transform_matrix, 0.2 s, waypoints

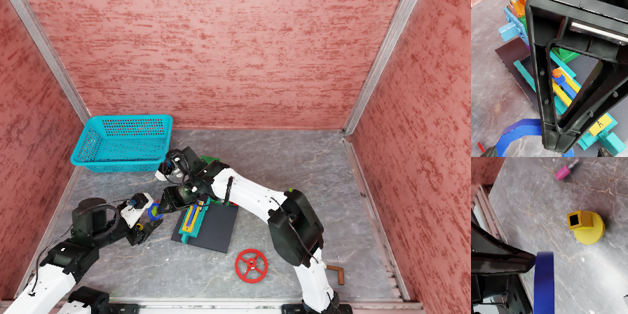R 255 144 167, -18 74 -64, 55 -46 -69, 9. L 242 170 167, 64 -60 -48, -73 -66 -14, 61. Camera -123 -66 882, 63 -1 -78, 0 -100 1
right matrix: 0.812 0.554 -0.182 0.255 0.483 -0.464 0.743 0.144 0.327 -0.691 -0.645 0.167; gripper: 0.009
left matrix: 0.230 -0.734 0.640 0.242 -0.443 -0.664 -0.602 0.170 0.867 -0.145 -0.478 0.167; gripper: 0.061

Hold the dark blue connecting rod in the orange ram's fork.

right matrix: 0.807 0.552 -0.212 0.250 0.502 -0.451 0.738 0.142 0.311 -0.702 -0.641 0.168; gripper: 0.000
left matrix: 0.270 -0.729 0.629 0.227 -0.469 -0.670 -0.575 0.187 0.841 -0.140 -0.523 0.165
